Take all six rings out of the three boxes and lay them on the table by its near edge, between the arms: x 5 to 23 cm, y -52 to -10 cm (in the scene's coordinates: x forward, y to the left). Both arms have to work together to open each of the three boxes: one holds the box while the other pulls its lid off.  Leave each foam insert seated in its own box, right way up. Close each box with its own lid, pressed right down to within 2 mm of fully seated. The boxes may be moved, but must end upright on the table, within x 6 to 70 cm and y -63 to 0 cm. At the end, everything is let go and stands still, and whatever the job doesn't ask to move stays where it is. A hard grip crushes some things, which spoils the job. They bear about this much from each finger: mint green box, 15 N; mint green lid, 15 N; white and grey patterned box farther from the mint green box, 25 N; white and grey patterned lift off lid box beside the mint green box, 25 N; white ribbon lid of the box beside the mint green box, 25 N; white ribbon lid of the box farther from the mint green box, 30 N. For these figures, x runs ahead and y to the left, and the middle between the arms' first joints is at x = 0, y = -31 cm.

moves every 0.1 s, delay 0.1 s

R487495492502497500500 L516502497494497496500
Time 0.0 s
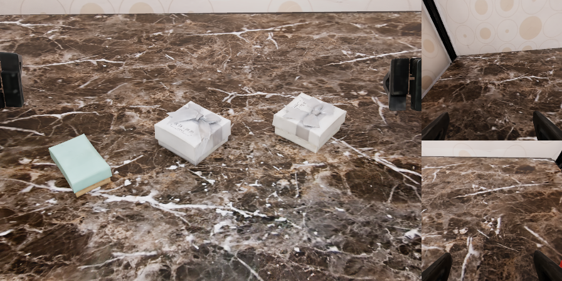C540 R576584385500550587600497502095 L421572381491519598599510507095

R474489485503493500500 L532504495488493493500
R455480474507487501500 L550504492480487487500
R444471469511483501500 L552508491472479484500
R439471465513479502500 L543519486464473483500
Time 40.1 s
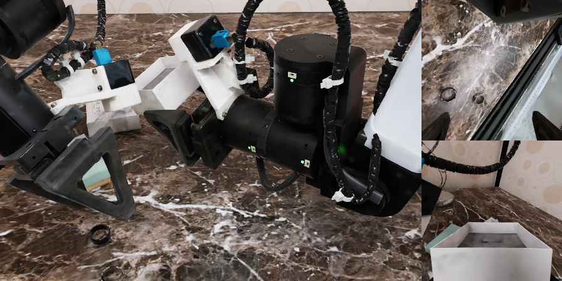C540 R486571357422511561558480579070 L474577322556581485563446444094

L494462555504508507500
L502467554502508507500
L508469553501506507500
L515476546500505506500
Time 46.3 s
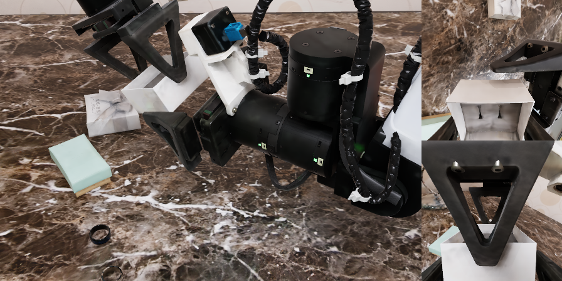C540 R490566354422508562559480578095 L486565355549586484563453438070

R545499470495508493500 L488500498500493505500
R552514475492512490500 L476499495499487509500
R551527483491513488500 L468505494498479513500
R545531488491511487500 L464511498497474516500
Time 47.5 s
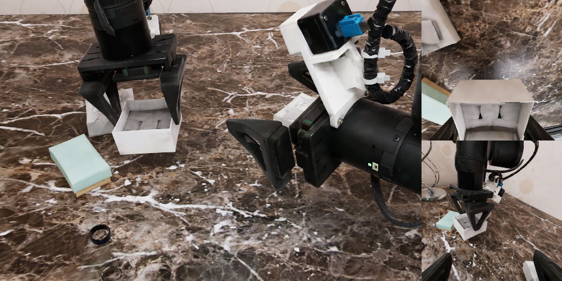C540 R513562341432516571568479570095 L482584358511599495599489501070

R501505499 L498528515503478512500
R500502499 L496523511503486509500
L496516508503492506500
L495514505502495505500
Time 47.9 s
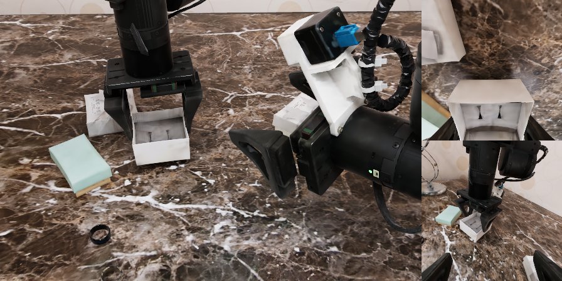C540 R513564341432518571568479570095 L483589361505600498598495517070

L495513502501496506500
L494513500500497506500
L493513499499498506500
L493514499499498506500
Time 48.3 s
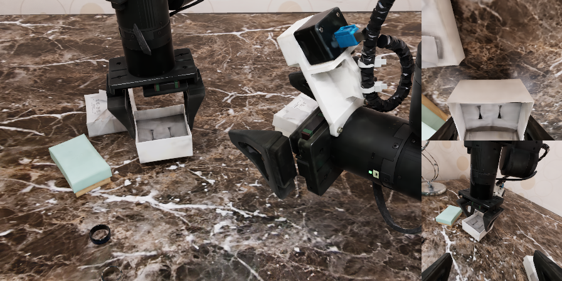C540 R513564341432518571568479570095 L483590362505600499598496519070

L494512499499498505500
L495508499499499504500
L498503500
hold
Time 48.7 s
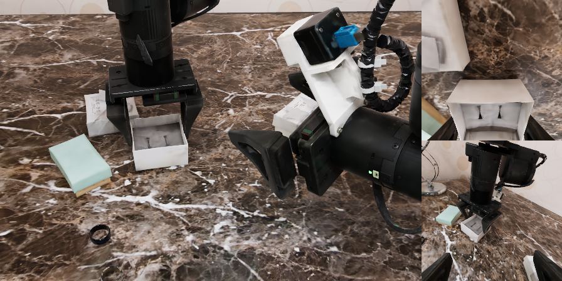C540 R513564341432518571568479570095 L482593361500600498598500520070

hold
L499499500500500500525
L499499500500500500525
L500486500500500500515
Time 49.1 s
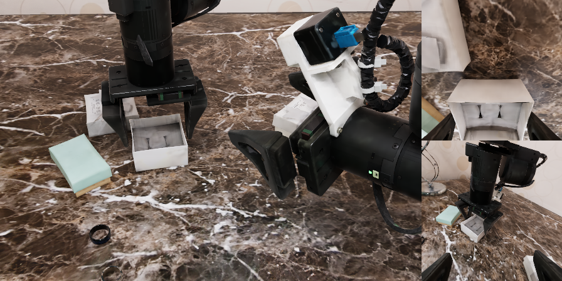C540 R513564341432518571568479570095 L481593362500600498598500520094

L500472500
L495463506
L490459513501499499500
L474467524501498499500
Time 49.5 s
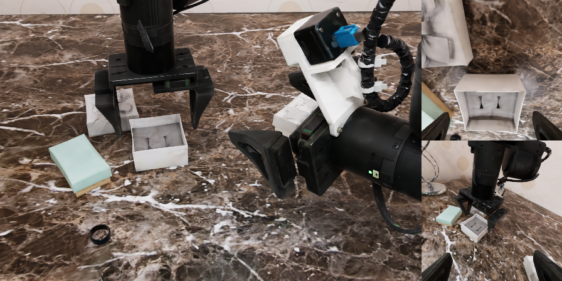C540 R513564341432518571568479570095 L482588362499600498598501520094

L460476535500497499500
L454491540500497500500
L456505540500498500500
L469515529
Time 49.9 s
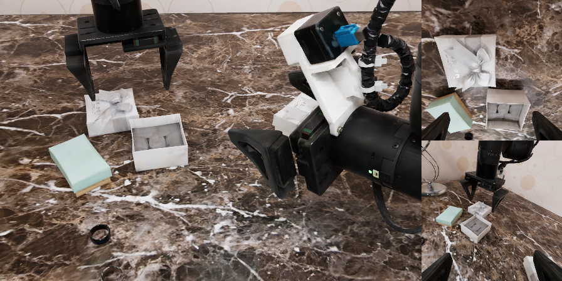C540 R513564341432518571568479570095 L468582376500600499596500528094

L479515522
L492505516502504498500
L500497512503504498500
L503494509504503498500
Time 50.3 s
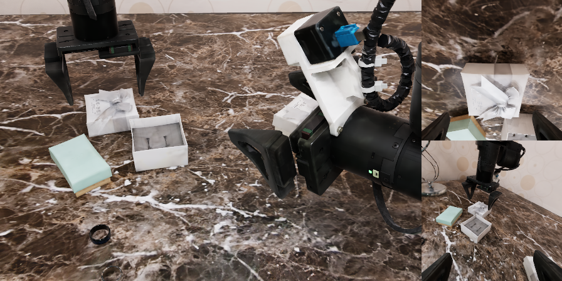C540 R513564341432518571568479570095 L462588379499600496596503528094

L503494508503502498500
L502495507503502498500
L502495506502502498500
L502496505502501498500
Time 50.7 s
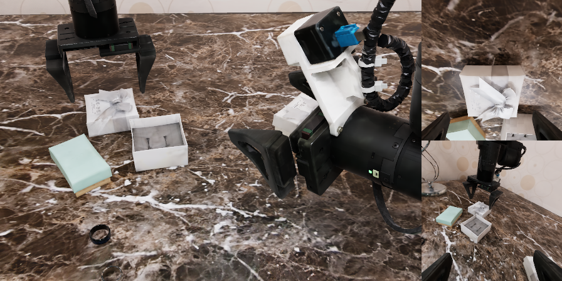C540 R513564341432518571568479570095 L462587380499600497596502527094

L502496504
L502498501
L502498500
L501499500
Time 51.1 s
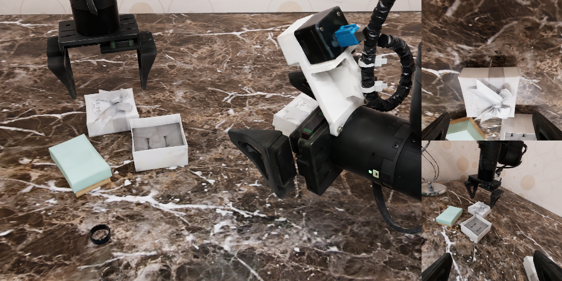C540 R513564341432518571568479570095 L463586381500600499597501526094

hold
hold
hold
hold
hold
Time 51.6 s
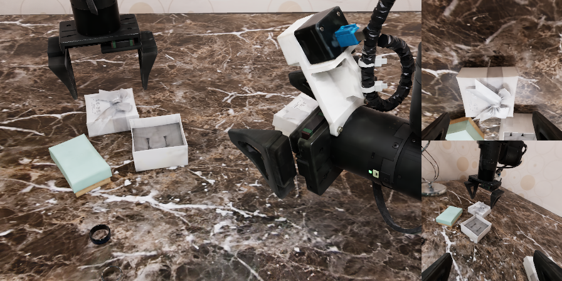C540 R513564341432518571568479570095 L463586381500600499597500526094

L499507500
L497515500
L497523499
L496529497
L496527498
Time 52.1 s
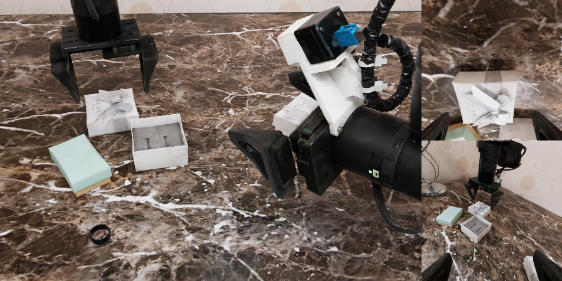C540 R513564341432518571568479570095 L463590381501600500597499526094

L497525499
L496520498
L496516497
L496512496
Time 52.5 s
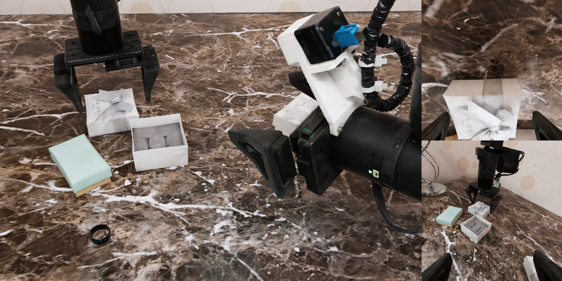C540 R513564341432518571568479570095 L463593382502600501597498525094

L495512495497499501500
L495512494497499502500
L495512494496499502500
L495510495497499502500
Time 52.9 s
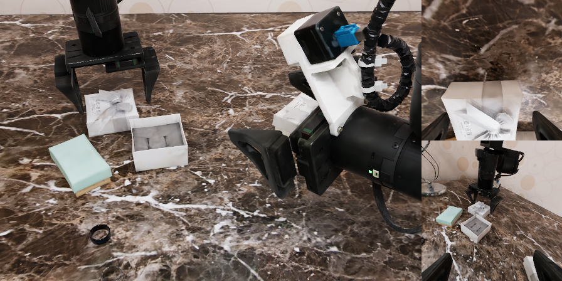C540 R513564341432518571568479570095 L463594382502600501597498526094

L496506497
L497502498
hold
hold
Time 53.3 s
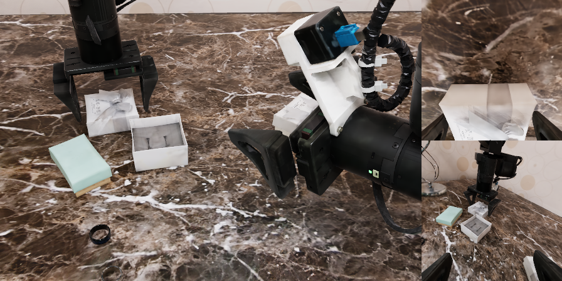C540 R513564341432518571568479570095 L462596381501600499597500526094

hold
L500499500500500500495
L500499500500500500495
L500499500500500500492
L500499500500500500492
L500499500500500500492
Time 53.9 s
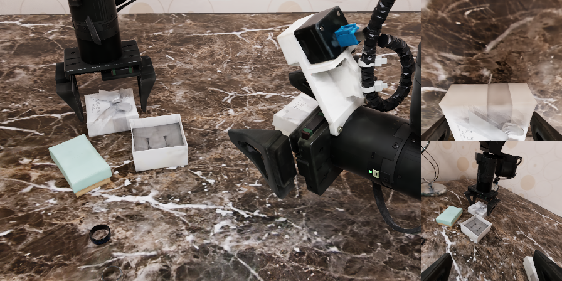C540 R513564341432518571568479570095 L462596381501600499597500526086

L500499500500500500492
L500499500500500500492
L500499500500500500494
hold
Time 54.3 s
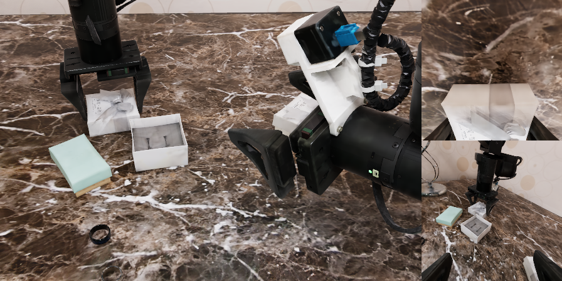C540 R513564341432518571568479570095 L462596381501600499597500526076

hold
hold
L500499500500500500506
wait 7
L501491501
L503483503501500501500
L513471507503501502500
L523463511505501504500
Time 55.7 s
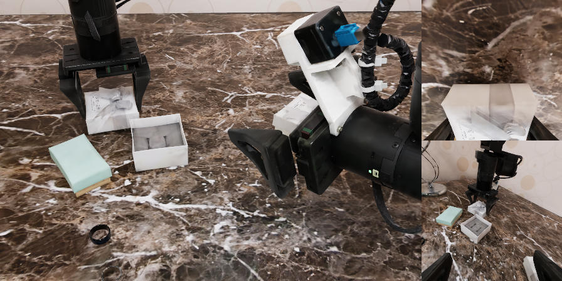C540 R513564341432518571568479570095 L462594381500600498597501526076

L535461502506502506500
L545465489506503509500
L547478464505502512500
L545485450506501514500
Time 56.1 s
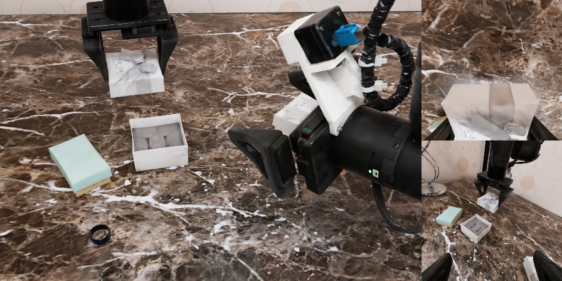C540 R513564341432518571568479570095 L477580381494600508598504522076

L536494441507500514500
L528494438510499512500
L516494449510497508500
L509495463510496505500
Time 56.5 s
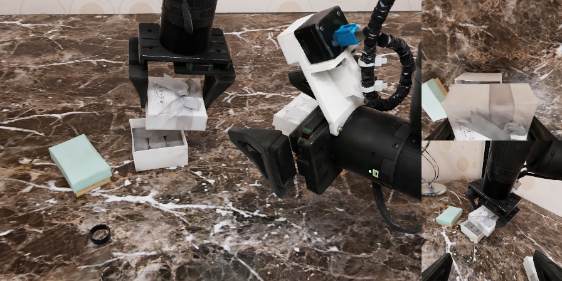C540 R513564341432518571568479570095 L489581359480597512597518515076

L498499487509495502500
L487504504507495501500
L485504514506497499500
L487502516505498498500
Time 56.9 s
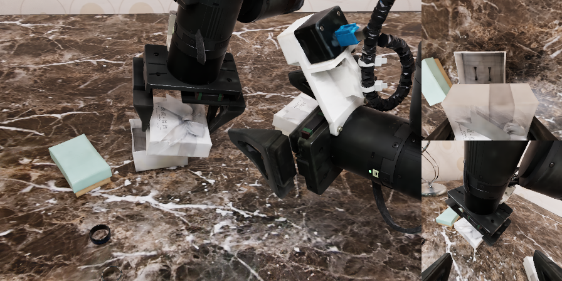C540 R513564341432518571568479570095 L487583355475596514596522519076

L493498513505500497500
L499494508505501497500
L502493505505502498500
L502493503504502498500
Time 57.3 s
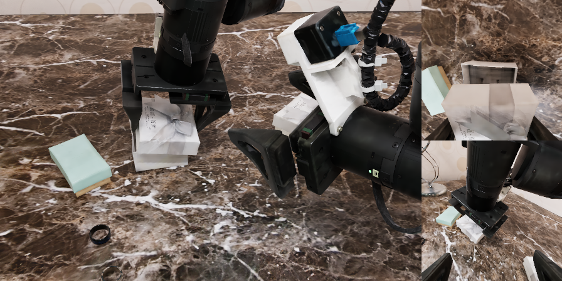C540 R513564341432518571568479570095 L485584358476596515595520522076

L501494503504502498500
L501494502503502498500
L501494502503501499500
L502496502
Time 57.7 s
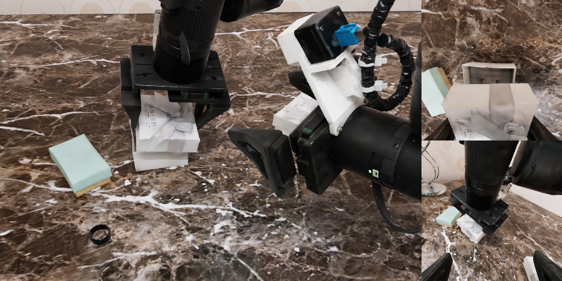C540 R513564341432518571568479570095 L485583358477596517596519521076

hold
hold
hold
hold
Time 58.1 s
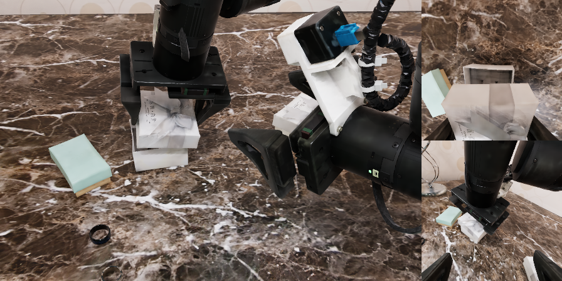C540 R513564341432518571568479570095 L485583359477596519596519521076

L499507500
L498514499
L495513502
L494509504
L494504508
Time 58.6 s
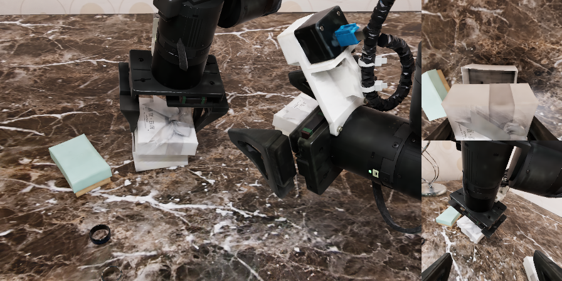C540 R513564341432518571568479570095 L484585358477596519596519521076

L491504510
L489506508495500497500
L489507506491500494500
L490509504489501491500
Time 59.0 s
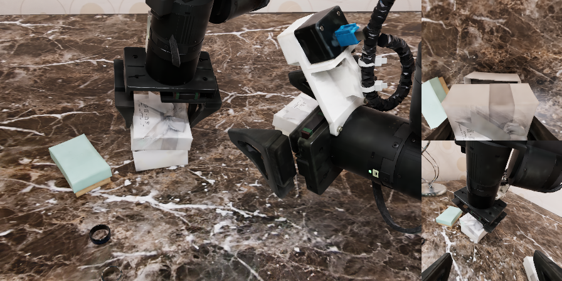C540 R513564341432518571568479570095 L482586362478596518596518521076

L493510501488501489500
L496511499488502488500
L498509499488502487500
L499509499489502486500
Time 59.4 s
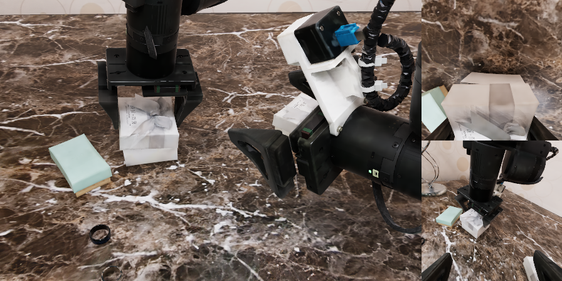C540 R513564341432518571568479570095 L478588364486599509597512521076

L500509498489502486500
L502511497492502489500
L505512496495502492500
L506513496496501495500
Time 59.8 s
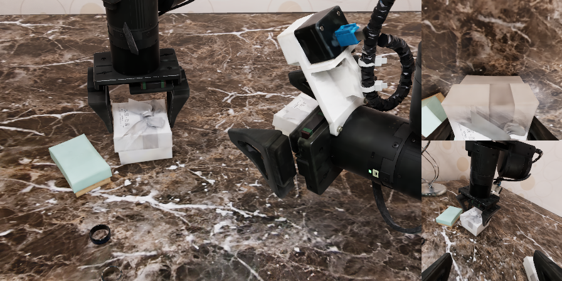C540 R513564341432518571568479570095 L476591365496600501598504520076

L505514497497501496500
L504511498497500496500
L503511497497500497500
L503509497497500497500
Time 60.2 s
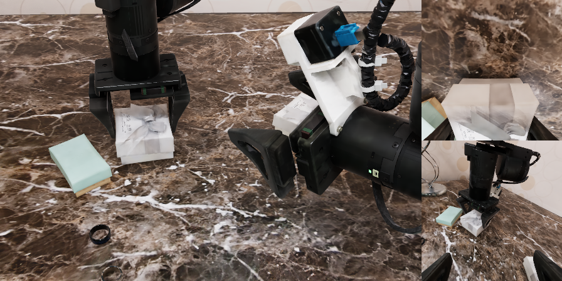C540 R513564341432518571568479570095 L476592365498600502598502519076

L503508497497500498500
L503508497497500498500
L503507497497500498500
L502507497497500498500
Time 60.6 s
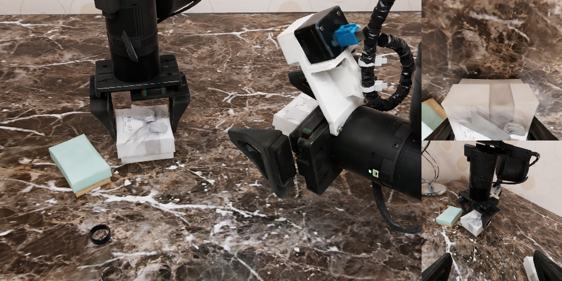C540 R513564341432518571568479570095 L477592365499600502598501519076

L501507497497500499500
L500506498
L499504498
L499504498
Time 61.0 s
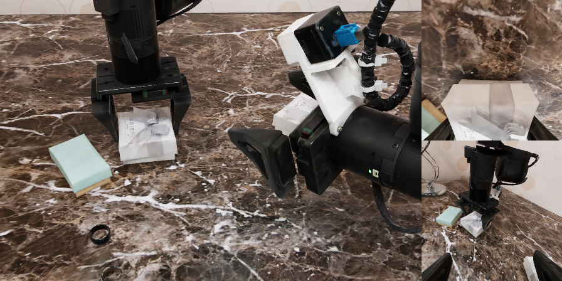C540 R513564341432518571568479570095 L477593364501600500598499519076

L499504498
L499504498
L499502498499500501520
L499500498499500501520
L499485499499500501512
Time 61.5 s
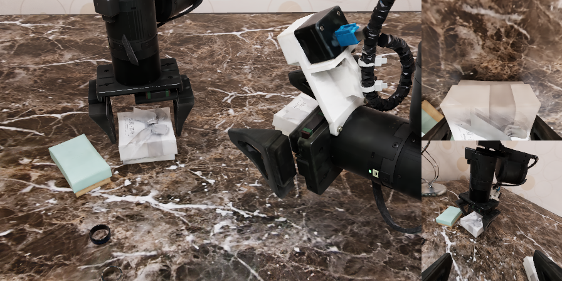C540 R513564341432518571568479570095 L477595364500600498598500519094

L500468500
L499449500501512500500
L499436501502524499500
L492436494502532499500
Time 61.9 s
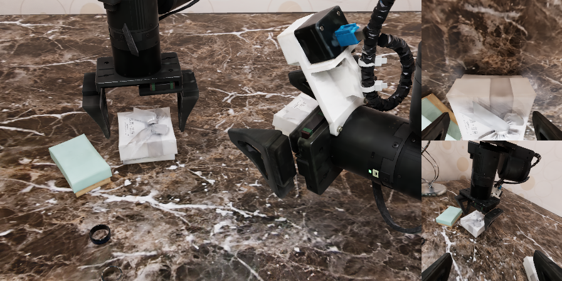C540 R513564341432518571568479570095 L477590364499600496599502514094

L485440488502536498500
L476458481502538499500
L472474479502540499500
L470492477502542499500
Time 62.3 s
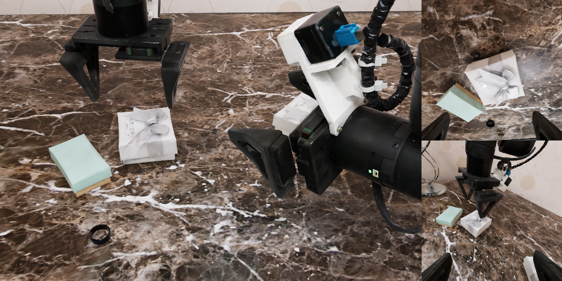C540 R513564341432518571568479570095 L474578362500600497598500481094

L471503479502545499500
L475510484504546497500
L478513488506546495500
L482511493508540495500
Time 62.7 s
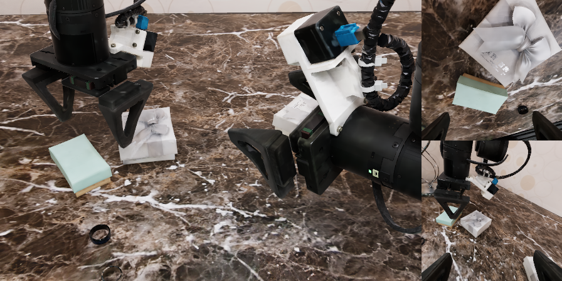C540 R513564341432518571568479570095 L462584351497600491580497440094

L486508498509534495500
L495500506509523495500
L500493510509514496500
L503489512508507497500
